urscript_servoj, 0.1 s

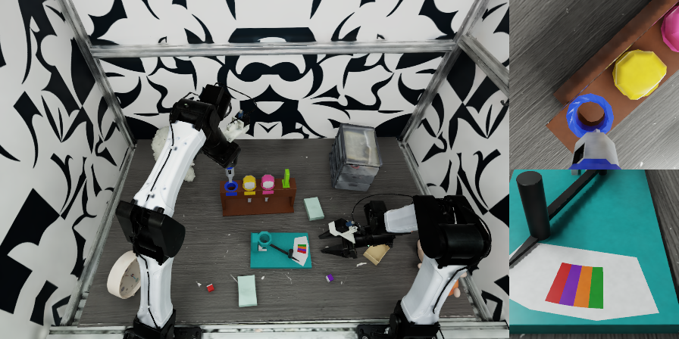R joints 0 109 41 -20 -66 -87, 263 -155 34, 2 91 -41, 100 -2 1, 45. L joints -19 118 135 -85 6 21, 415 138 268, 29 -22 -93, -66 -75 -3, 40. Camera -124 68 889, 63 -1 -78, -1 -100 0
servoj([-0.0069, 1.9100, 0.7236, -0.3424, -1.1484, -1.5134]) # right
rq_move(130) # right
servoj([-0.3315, 2.0614, 2.3614, -1.4802, 0.1047, 0.3612]) # left
rq_move(143) # left

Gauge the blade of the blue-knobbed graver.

rq_move(126) # right
servoj([-0.3056, 2.1324, 2.4365, -1.5205, 0.1342, 0.4061]) # left
rq_move(255) # left
